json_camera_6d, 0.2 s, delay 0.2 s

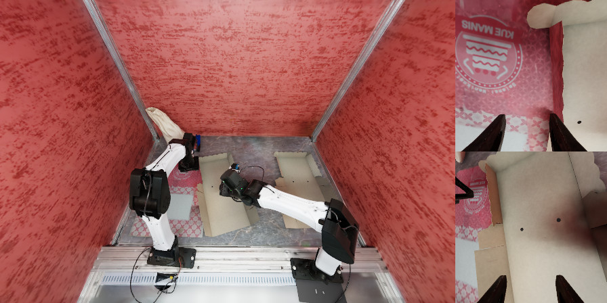R -7 178 734, -38 13 92, 91 20 35, 49. L -200 102 834, -3 52 85, 99 -11 10, 45. Camera 800, 1 -63 -77
{"right": {"position": [-0.007, 0.178, 0.734], "rotation": [0.139, -0.971, 0.193, 0.915, 0.201, 0.351], "gripper": 0.049}, "left": {"position": [-0.200, 0.102, 0.834], "rotation": [-0.149, -0.846, 0.512, 0.988, -0.111, 0.104], "gripper": 0.045}}

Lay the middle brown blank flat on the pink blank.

{"right": {"position": [0.045, 0.165, 0.742], "rotation": [0.064, -0.981, 0.183, 0.888, 0.139, 0.439], "gripper": 0.050}, "left": {"position": [-0.166, 0.115, 0.849], "rotation": [-0.246, -0.850, 0.466, 0.963, -0.159, 0.217], "gripper": 0.045}}
